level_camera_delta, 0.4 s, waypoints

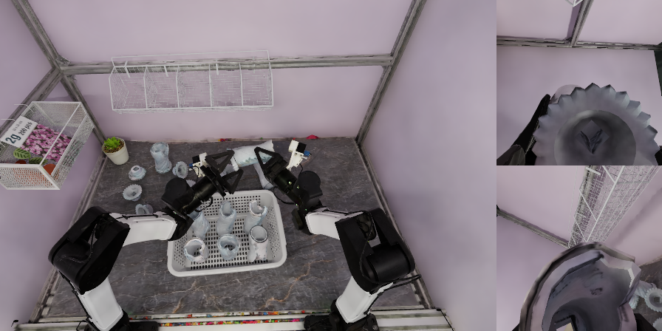R 30 597 538, -66 -21 72, 15 90 40, 62. L -45 600 506, 75 -23 62, -24 -97 -7, 88. Camera 876, -1 77 64, 100 1 0

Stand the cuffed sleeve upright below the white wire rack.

R498501498500498500459 L495500505499495499501
